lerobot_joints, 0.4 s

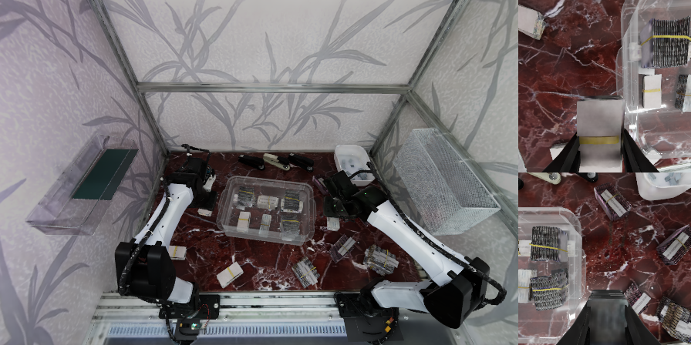R joints 29 75 69 -61 17 34, 278 -200 187, 46 -7 -88, -14 -99 0, 31. L joints -6 85 73 -62 1 5, 317 263 155, 29 -6 -96, -21 -98 0, 45. Camera -120 76 883, 63 -1 -77, -1 -100 1
{"right_j1.pos": 29.5, "right_j2.pos": 75.4, "right_j3.pos": 69.2, "right_j4.pos": -61.4, "right_j5.pos": 17.2, "right_j6.pos": 34.2, "right_grip.pos": 34, "left_j1.pos": -5.9, "left_j2.pos": 84.6, "left_j3.pos": 73.1, "left_j4.pos": -61.5, "left_j5.pos": 1.4, "left_j6.pos": 4.8, "left_grip.pos": 48}

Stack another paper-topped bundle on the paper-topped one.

{"right_j1.pos": 29.5, "right_j2.pos": 75.4, "right_j3.pos": 69.2, "right_j4.pos": -61.4, "right_j5.pos": 17.2, "right_j6.pos": 34.2, "right_grip.pos": 24, "left_j1.pos": -18.8, "left_j2.pos": 86.6, "left_j3.pos": 76.1, "left_j4.pos": -62.0, "left_j5.pos": -3.9, "left_j6.pos": -11.2, "left_grip.pos": 0}
